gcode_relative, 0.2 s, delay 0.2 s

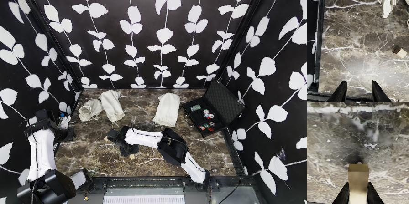R 166 84 37, 0 -2 -100, 26 -97 2, 24. L 212 406 173, 32 4 -95, 14 -99 0, 40. Camera -120 -39 877, 63 -1 -77, -1 -100 1

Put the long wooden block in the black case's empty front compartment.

T1 G91 G1 X10.8 Y-14.7 Z4.4 A0.0 B-0.2 C0.4 S17.7
T2 G91 G1 X0.0 Y0.0 Z0.0 A0.0 B0.0 C0.0 S40.6
